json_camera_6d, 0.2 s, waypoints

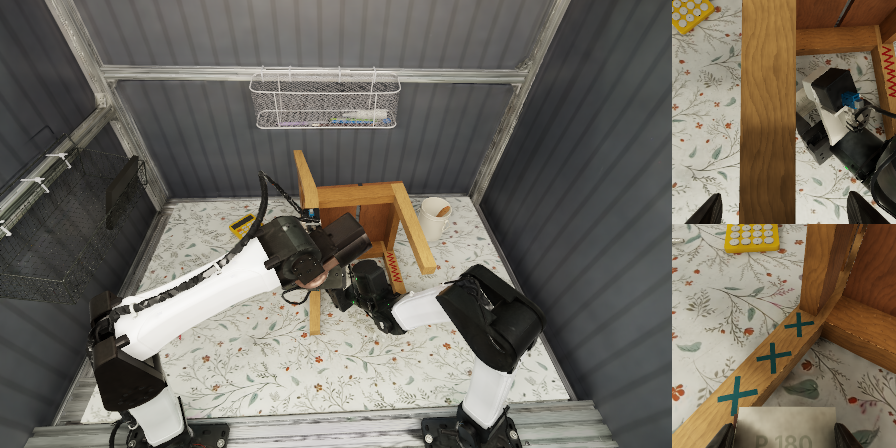R -6 157 864, -58 -14 81, 75 -47 46, 54. L -42 98 652, -2 17 99, 100 -4 2, 70. Camera 805, 2 -68 -73
{"right": {"position": [-0.006, 0.157, 0.864], "rotation": [-0.316, -0.872, -0.374, 0.754, -0.470, 0.460], "gripper": 0.054}, "left": {"position": [-0.042, 0.098, 0.652], "rotation": [-0.040, -0.985, 0.167, 0.999, -0.037, 0.022], "gripper": 0.070}}

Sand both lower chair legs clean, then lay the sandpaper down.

{"right": {"position": [-0.025, 0.139, 0.878], "rotation": [-0.300, -0.880, -0.367, 0.776, -0.449, 0.443], "gripper": 0.050}, "left": {"position": [-0.050, 0.100, 0.651], "rotation": [-0.026, -0.984, 0.176, 0.999, -0.020, 0.035], "gripper": 0.070}}
